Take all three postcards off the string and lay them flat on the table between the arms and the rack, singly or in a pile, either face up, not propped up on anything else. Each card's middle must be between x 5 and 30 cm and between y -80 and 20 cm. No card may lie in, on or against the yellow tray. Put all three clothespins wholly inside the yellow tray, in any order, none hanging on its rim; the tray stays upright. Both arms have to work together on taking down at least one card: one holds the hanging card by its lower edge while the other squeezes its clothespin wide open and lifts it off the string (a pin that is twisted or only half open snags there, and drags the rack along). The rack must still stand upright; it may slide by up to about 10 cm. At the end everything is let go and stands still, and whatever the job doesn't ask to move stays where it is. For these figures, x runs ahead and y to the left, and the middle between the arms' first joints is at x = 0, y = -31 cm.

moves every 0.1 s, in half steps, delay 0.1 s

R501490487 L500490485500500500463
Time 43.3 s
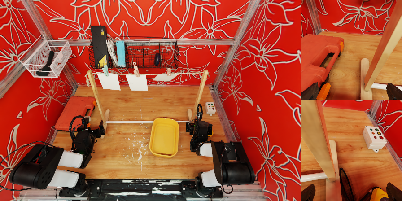C551 R574700370527547584596480480096 L413691365488522597599499512097

R500480472 L499478470500500500463
R497456441 L501450436500500500481
R497440415 L503436411
R467426410500484504500 L526428411488508504500
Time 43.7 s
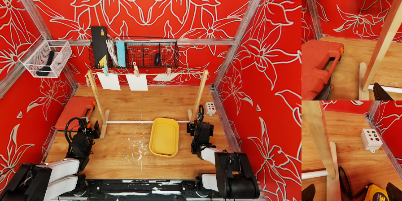C551 R574693366527543586596481480096 L413681359490514599599496510060

R439430414499470508500 L544444427471512508500
R398450443496450511500 L569452467458520514500
R371462473497436514500 L581438491462524515500
R356450501502428516500 L584422505473526513500
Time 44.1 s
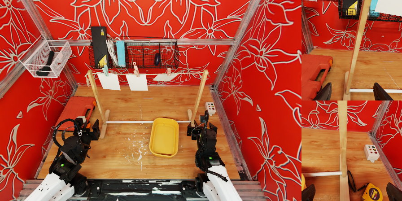C551 R565676355512533594599486493096 L425661350504512599600496496060

R350432510512426518500 L590406512481528510500
R347408513522424521500 L592386512489530506500
R343388516532424523500 L598372513494532504500
R343372516537422525500 L601368512495534502500
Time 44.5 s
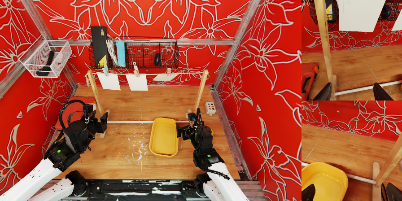C551 R543670356475531592596494529096 L440644353519522596598500481060

R342362515540422529500 L604370509495538502500
R343356511544420530500 L607372508494540504500
R343354507544420530500 L606372505496542505500
R354354500544424530500 L603378502496540505500
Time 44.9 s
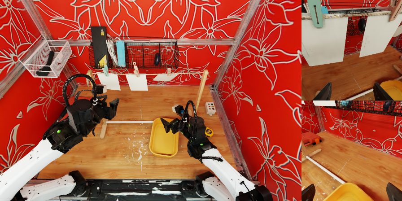C551 R520659361440518577579499562096 L458622357536524590593499463060

R364358496542428529500 L596392501495540507500
R399382490535444527500 L574424497494532509500
R423404487528456522500 L554450493494526509500
R457432483520472514500 L529482488494518509500
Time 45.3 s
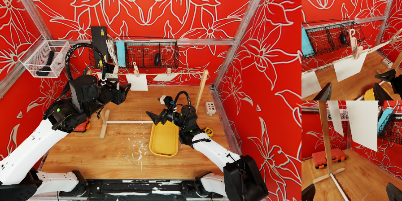C551 R501645363417500556556496583096 L473604360551524583585499448060

R477450487515482510500 L514494486497512507500
R489464489510490508500 L504498489499506504500
R491474494507494505500 L504492491
R494478498505496504500 L503488493
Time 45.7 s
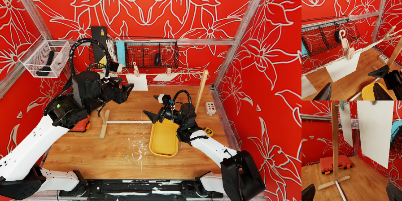C551 R497640362413494548549494587096 L475604359554528580583500444060

R494480500503496503500 L502486494
R494482500 L500486496
R496488499 L501488498
R498496499 L501494498
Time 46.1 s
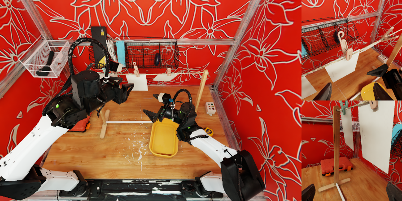C551 R497638362412492547547493588096 L475603359555527579582500443060

hold
hold
hold
R491508512504494501460 L502496507503504503500
R483516521506486502460 L504492512507506505500
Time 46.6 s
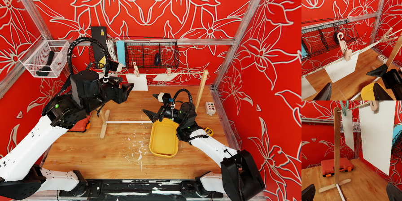C551 R497638361412491546547493588096 L475603358555527579582500443060

R464534548510468506463 L509486525515512512500
R452542563518452509483 L511482537519516516500
R450534577525440512491 L512476546525518518500
R452520573531434514500 L515470544527520519500
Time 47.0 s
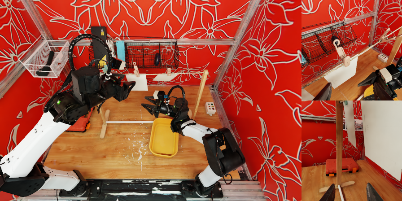C551 R490645370407490534535493593041 L477601361558527577579507439060

R467472545531444519500 L515472534526520517500
R482438519529456520500 L511472526523518513500
R499426487519472516500 L506482513515512506500
R506430479511482515500 L503486508510506502500
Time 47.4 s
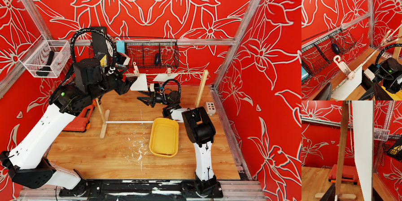C551 R481645384403478503507482598040 L479598367563524574571521433060

R510466485499492508500 L500490504506502500500
R508492497492496503500 L497490507
R505506504489500500500 L497492507
R503510510490502498500 L497494507
